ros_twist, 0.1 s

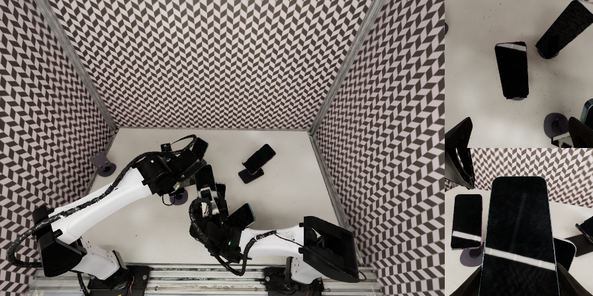R 231 -1 171, 94 19 -27, 22 -97 8, 71. L 278 122 237, 56 17 -81, 27 -96 -1, 98. Camera -96 -47 869, 63 0 -78, 1 -100 1

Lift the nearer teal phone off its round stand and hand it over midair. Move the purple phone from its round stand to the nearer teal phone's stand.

right_twist: {linear: {x: -0.056, y: 0.087, z: -0.080}, angular: {x: -0.05, y: -0.08, z: -0.11}}
right_gripper: {position: 0.060}
left_twist: {linear: {x: 0.000, y: 0.000, z: 0.000}, angular: {x: 0.00, y: 0.00, z: 0.00}}
left_gripper: {position: 0.098}
